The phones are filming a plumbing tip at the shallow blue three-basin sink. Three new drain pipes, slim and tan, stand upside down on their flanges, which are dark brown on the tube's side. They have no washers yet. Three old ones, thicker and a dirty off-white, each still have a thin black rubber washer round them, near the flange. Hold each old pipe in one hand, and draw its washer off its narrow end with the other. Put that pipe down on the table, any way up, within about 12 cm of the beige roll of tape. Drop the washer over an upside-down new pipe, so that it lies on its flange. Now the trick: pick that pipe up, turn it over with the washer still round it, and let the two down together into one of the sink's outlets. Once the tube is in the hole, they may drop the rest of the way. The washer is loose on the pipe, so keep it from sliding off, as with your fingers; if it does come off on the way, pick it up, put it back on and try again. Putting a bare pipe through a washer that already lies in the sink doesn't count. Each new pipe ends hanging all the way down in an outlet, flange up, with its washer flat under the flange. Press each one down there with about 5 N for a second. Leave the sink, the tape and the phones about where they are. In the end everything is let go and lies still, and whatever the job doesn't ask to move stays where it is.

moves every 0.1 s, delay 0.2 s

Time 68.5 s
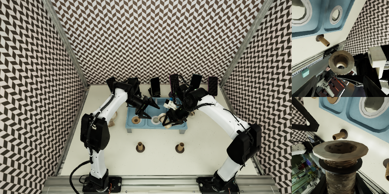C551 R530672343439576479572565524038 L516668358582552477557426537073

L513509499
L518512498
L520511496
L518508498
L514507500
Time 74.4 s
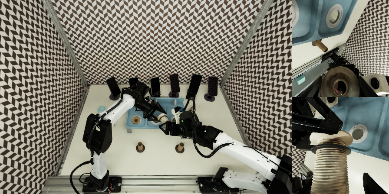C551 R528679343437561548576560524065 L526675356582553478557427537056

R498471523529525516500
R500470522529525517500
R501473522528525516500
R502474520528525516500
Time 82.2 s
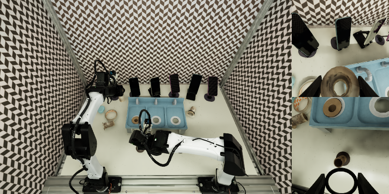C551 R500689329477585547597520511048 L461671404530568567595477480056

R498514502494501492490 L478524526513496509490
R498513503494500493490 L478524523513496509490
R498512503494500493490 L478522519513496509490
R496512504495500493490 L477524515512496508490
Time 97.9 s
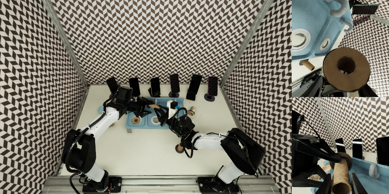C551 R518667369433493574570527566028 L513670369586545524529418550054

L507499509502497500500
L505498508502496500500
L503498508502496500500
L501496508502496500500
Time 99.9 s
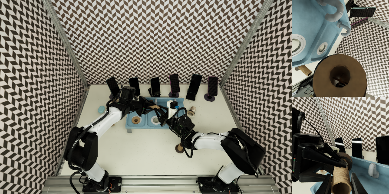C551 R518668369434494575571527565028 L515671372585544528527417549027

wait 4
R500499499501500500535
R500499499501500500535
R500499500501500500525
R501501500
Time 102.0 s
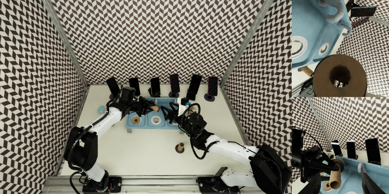C551 R532656368440502580576534556062 L515673372584546528531416544027

R526542524469512488500 L503505501528505513490
R524547525469512488500 L502504503529505513490
R524552527469512487500 L502503504530505513490
R526555524469512488500 L502503505530505513490
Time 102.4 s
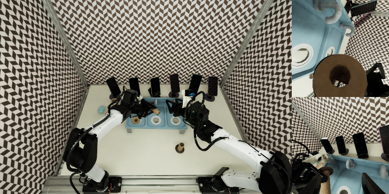C551 R538657374448520583582539542062 L516676370581549531543413526027

R528552522470512488500 L502503505530505513490
R530548518471513490500 L503502506531505512490
R530545515471513490500 L502501506531505512490
R533544511471513491500 L502499507532505512490
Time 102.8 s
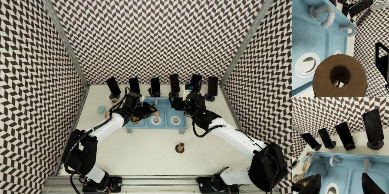C551 R546666384462545580590540520062 L517680369577551538556417499027

R535544508471513491500 L503497507532505512490
R537544504471513491500 L503496507532506512490
R537544500470513492500 L503496507532505512490
R537543496470513492500 L503496507532505512490
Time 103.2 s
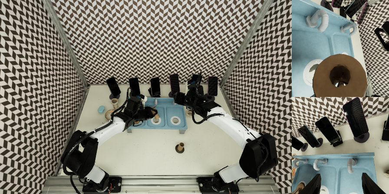C551 R555671391474563573593538501062 L517683369574551545565428475027

R538542493470513493500 L503496507532505512490
R539541489469513493500 L503494507533505511490
R539540486469513493500 L503493508533505511490
R538543486469513493500 L504493508533505511490
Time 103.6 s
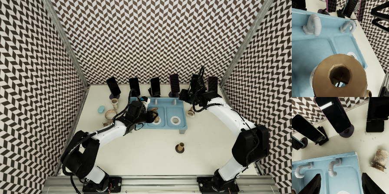C551 R563676394483576563593533485062 L518686368571549550570443457027

R536546486468513493500 L504492508533505510490
R533553490468513493500 L504493508532505510490
R531556491469512493500 L504495507530504510490
R525551488473509493500 L504494508525503508490
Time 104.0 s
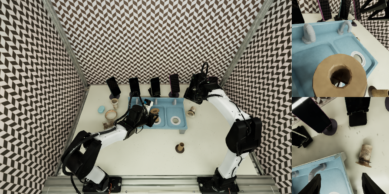C551 R573682396492587548591526467062 L518687368570543557571465439027

R523546485476508493500 L504498508521502506490
R521538484479507494500 L503502508517501505490
R520535486480507494500 L503505506514501505490
R520534485481506494500 L504505505512500504490
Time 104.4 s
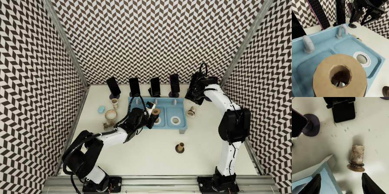C551 R579693399498595532588516455062 L518687369570536562569486429027

R518533484482505494500 L504502505511500503490
R515530481483504494500 L503503505509500502490
R514527482484504495500 L502505505507499501490
R513525482485504495500 L502506504505499501490
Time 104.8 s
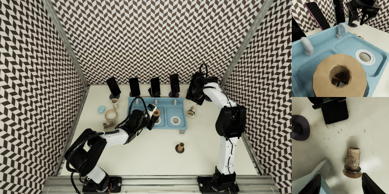C551 R582697401501597525586512451062 L519689369570534562568494427027

R514526482484504495500 L502507504505499501490
R514527481484504495500 L502507504505499501490
R512525481485503495500 L502505504504498500490
R511523479486502495500 L502503504503498500490
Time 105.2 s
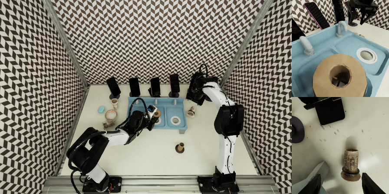C551 R584699401502598522585510449062 L519691369570534563568497426027

R510519480487502495500 L502500504503498499490
R509518481488502496500 L502500504503498499490
R509518481488502496500 L502500503503498499490
R509519481488502496500 L502501503
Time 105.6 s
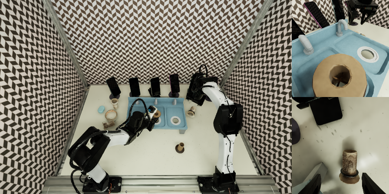C551 R584701401503598520585508448062 L519692369570534563568498426027

R508517482489501496500 L501502502
R506511485491501497500 L500500502
R503505489495500498500
R501501494
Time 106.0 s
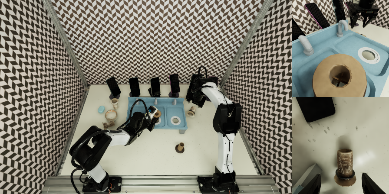C551 R586705398506599513585502447062 L520693370569532565568499427027

R500499497
hold
hold
hold
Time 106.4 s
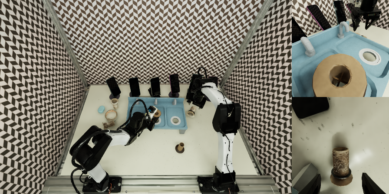C551 R587705397507599510584499446062 L519692370569531566569500428027

L500503499
L500505499499501501490
R499498500 L500507500498501501490
R499497501 L500508500498501502490
R499497501 L500508500
R499497501 L500508500498501502490
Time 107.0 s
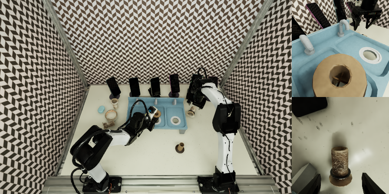C551 R587706396507599509584499446062 L519694370569533565569500428027

R500497501 L500509500497500502490
R500497501 L500509500497500501490
R500497501 L500509500497500501490
R499497501 L500509500497500501490
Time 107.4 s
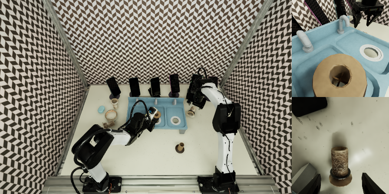C551 R587706396507599509584499446062 L519696370568534565569500428027

R499497501 L500506500
R500497501 L500503500
R500497501
R500497501
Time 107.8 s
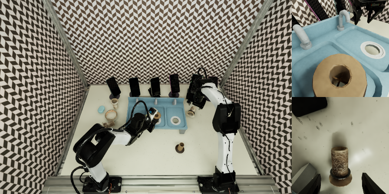C551 R587706396507599509584499446062 L519698370568536564569499427027

R499498501
hold
hold
L500501501499500500540
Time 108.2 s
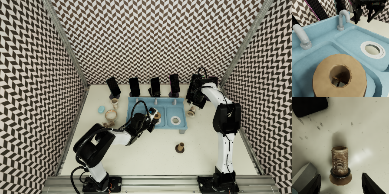C551 R587705396507599509584499446062 L519698370568536564569499427027

L500501501499500500540
L500500501499500500529
hold
hold
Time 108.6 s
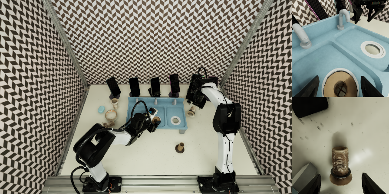C551 R587705396507599510584499446062 L519698370568537564569499428066

L501498501
L501497501
L501497501
L501497501
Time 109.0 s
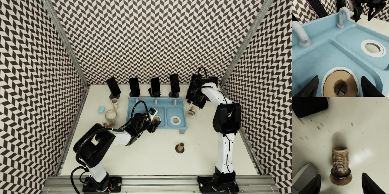C551 R587705396507599510584499446062 L519699370568537563569499427067

L501498500
L501498500
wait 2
L500499500499500502469
L500500501497500504469
L499500501492500509483
L498500500488499513500
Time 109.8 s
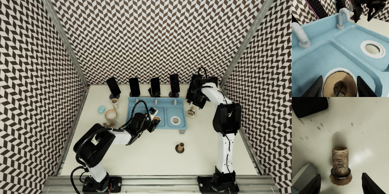C551 R587705396507599510584499446062 L520699370567539563569498427037

L496500497485499517500
L493502494483499521500
L491508490480499524500
L488513487478499526500
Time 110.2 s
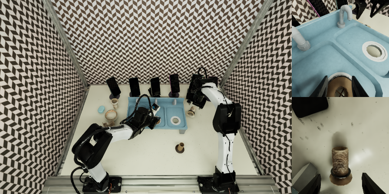C551 R587705396507599510584499446062 L521696373563552558569496428037

L486517486478499527500
L484524484476499529500
L483529482475499530500
L482528481475499530500
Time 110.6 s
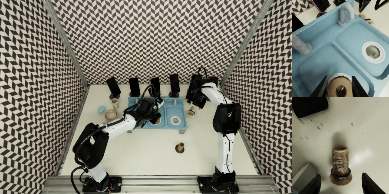C551 R587705396507599510584499446062 L522691374554568550570497429037

L481524481475500530500
L480520481475500529500
L479521479477500528500
L478522477477500527500
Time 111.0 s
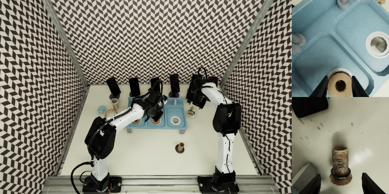C551 R587705396507599510584499446062 L523694374537586534571497430037

L478525476481500523500
L479525478486500518500
L480524479489500515500
L484518484493500512500
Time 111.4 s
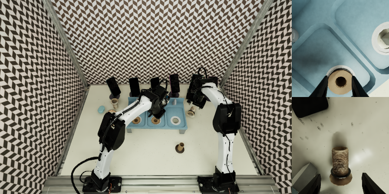C551 R587705396507599510584499446062 L521697372521596518572498431037

L487518487494500510500
L489518489495500508500
L489518490495500508500
L489518489495500508500
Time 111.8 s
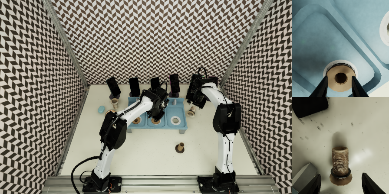C551 R587705396507599510584499446062 L519699370517597515572498431037

L489519489495500508500
L489517489496500508500
L489516489496500508500
L489516489496500508500
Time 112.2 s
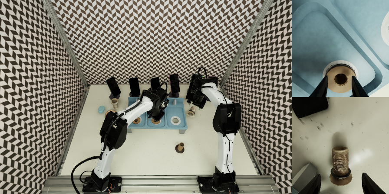C551 R587705396507599510584499446062 L519700370516598515572498431037

L489516489496500507500
L489516489496500507500
L490513491496500506500
L494508494497500504500
L494507494497500504500
L495507495497500503500
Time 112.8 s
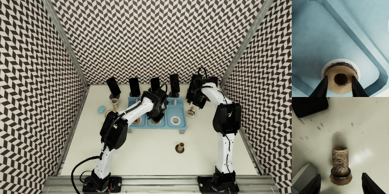C551 R587705396507599510584499446062 L518702369513598514572500430037

L495507495497500503500
L495506496497500503500
L495506496497500503500
L495506496497500503500
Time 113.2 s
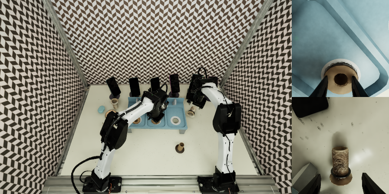C551 R587705396507599510584499446062 L518702369513598514572500430037

L495506496497500503500
L495506496497500503500
L495506496497500503500
L495506496497500503500
L495506496497500503500
L495506496497500503500
L495506496497500503500
L495506496497500503500
L495506496497500502500
L495506496497500503500
L495506496497500503500
L495506496497500503500
L495506496497500502500
L495506496497500503500
L495506496497500503500
L495506496497500503500
L495506496497500503500
L495506496497500503500
L495506496497500503500
L495506496497500503500
L495506496497500502500
L495506496497500503500
L495506496497500503500
L495506496497500502500
L495506496497500503500
R500508502 L496498496497500502500
R500516503499499501500 L496489497498500502500
R501525504 L496483497
R501532502 L497478498
R502537499497499500500 L501474501
R502536499496499499500 L505472505503500497500
R502532499496498499500 L506472507505500495500
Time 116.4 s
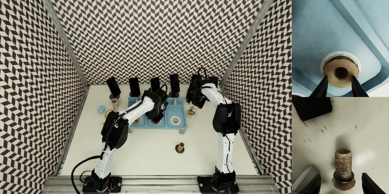C551 R586708398506599512585502447062 L516702367508599509572500430037

R502528500497498500500 L506475507505500495500
R503525498497498500500 L507477507505500495500
R503525496496499499500 L508476509505500495500
R503525496496499499500 L509475510506500494500
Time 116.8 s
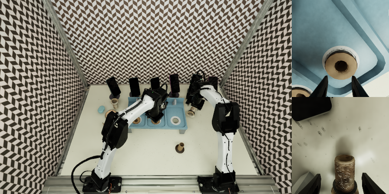C551 R586713399506599513585502447062 L515699366507600507572500430037

R503527495496499499500 L508477510506500494500
R503526494496499499500 L508481508505500495500
R503523494495499499500 L508481508505500495500
R503520495496499499500 L508481509506500494500
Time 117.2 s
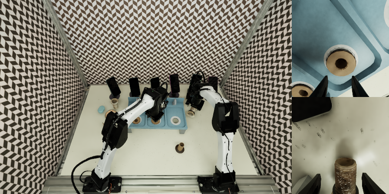C551 R586715399505599513585502447062 L515697366507599507572500430037

R503518495496499499500 L509482509506500494500
R503517495496499499500 L508483509506500494500
R503517495496499499500 L508483509505500495500
R502515494496500499500 L507485507505500495500
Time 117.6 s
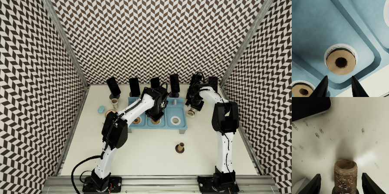C551 R586716400505599513585502448062 L516696366507599508572500430037

R502511495497500500500 L504489505503500496500
R501504498 L501495501
L500495500
L499496500
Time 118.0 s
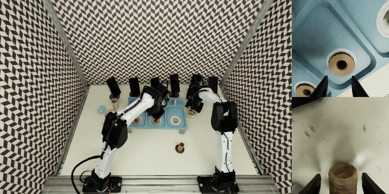C551 R587720398506599509585500448062 L517694368510599511572501430037

L499496500
R499498501 L499496500
L499497499
R499498501
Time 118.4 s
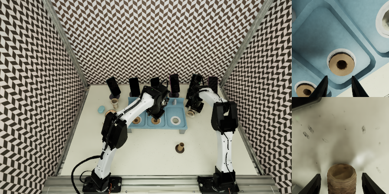C551 R587721398506599509585500448062 L517693368510599512572501430037

hold
L500502499
L500502499
L500502499
L500502499
L500502499
L500502499
L500502499
L499502499
L499502500
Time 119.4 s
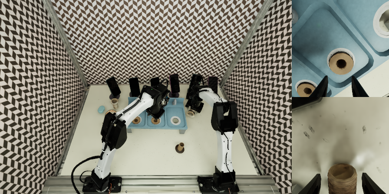C551 R587720398506599509585500448062 L517692368511599512572500430036

L499502500
hold
R500500499500500499460 L499501499500500499537
R500500499500500499460 L498501498500500498537
R501500499500500500477 L497497498500500493521
R501500499500500500483 L497490499501500489500
R501494499500500500483 L497485501502500485500
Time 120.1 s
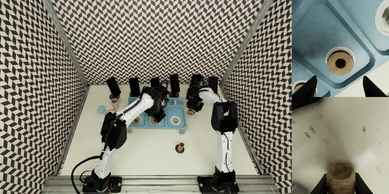C551 R587720398506599509585500448038 L517694367511599510572499430072

R500488499500500500483 L497483503503500483500
R499473496501500500490 L500486502502501483500
R497460493503500501490 L502488502502502484500
R496453491504500501490 L504490503502502486500
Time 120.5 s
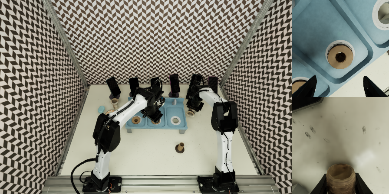C551 R587720398506599509585500448038 L513692365522597509573490432073

R495445486507501503490 L504490502503502487500
R493442482509501504490 L503490502503502487500
R491445477509501504490 L502489502503502487500
R491460480507501504490 L503489504503502489500
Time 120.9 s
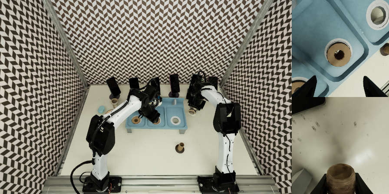C551 R587708395505599513585503448038 L512691364533594508571481433073

R490466478506501504490 L504489504503502489500
R490469474506501505490 L504489503503503489500
R490464469507501505490 L502490502502502488500
R490466477508501505490 L502489503503502490500
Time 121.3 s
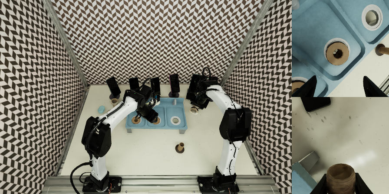C551 R586697388502598517585507448038 L511690363541591508570475433073

R484464481512501505490 L501488503503502488500
R479468480514501506490 L501487501503502486500
R481477483512501505490 L501489501503502487500
R472477497517501506490 L502487502503502486500
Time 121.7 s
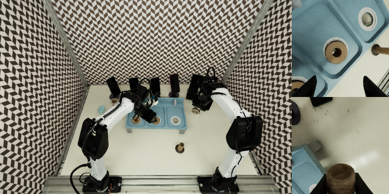C551 R583688380499597525585514448038 L510689363548587508568468434073

R465478511522502506490 L503486503503503485500
R467485514520502505490 L503487502503503487500
R465482516522503506490 L502487502503503486500
R465476519524505508490 L503486501504503485500
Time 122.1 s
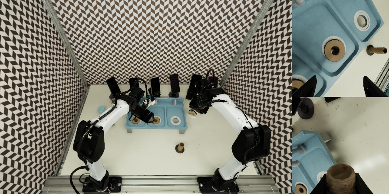C551 R573684376494593536585524453038 L508688362557582508565461435073

R468475517524505508490 L503487501504503486500
R464470515525504510490 L502486501504503486500
R463467514526505512490 L502484502504503485500
R467468512524505512490 L502486502504503486500
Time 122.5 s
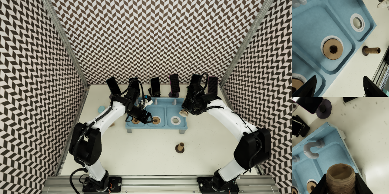C551 R562682378489586550583535457038 L507687361564576508561455435073

R465464510524505514490 L501486501504503485500
R464462508525505517490 L502485501504503484500
R468463507523505516490 L502485501504503486500
R465464504523505517490 L502484501504503485500
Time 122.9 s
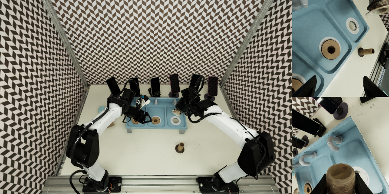C551 R551679378482576562579548463038 L505685360572569508557448436073

R462465504523505519490 L501483500504503484500
R468468503521505517490 L501485500504503486500
R467477502520504516490 L501484501504502486500
R468482503521505515490 L502484501504502486500
